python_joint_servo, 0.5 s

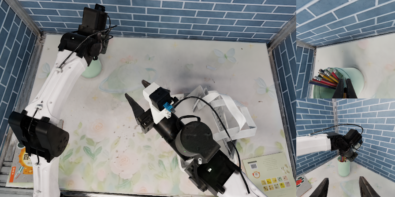R joints 48 80 60 19 3 0, 323 31 362, 72 69 -1, 69 -72 0, 49. L joints -14 136 134 -48 -27 5, 599 232 199, 67 30 -68, -1 -91 -41, 5. Camera 147 -1 796, 34 1 -94, 6 -100 1
right.servo_j([0.846, 1.393, 1.049, 0.333, 0.055, -0.001])
right.gripper.move(0.049)
left.servo_j([-0.236, 2.372, 2.342, -0.840, -0.472, 0.096])
left.gripper.move(0.005)

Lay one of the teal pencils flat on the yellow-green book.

left.servo_j([-0.224, 2.165, 2.229, -0.815, -0.379, 0.077])
left.gripper.move(0.000)
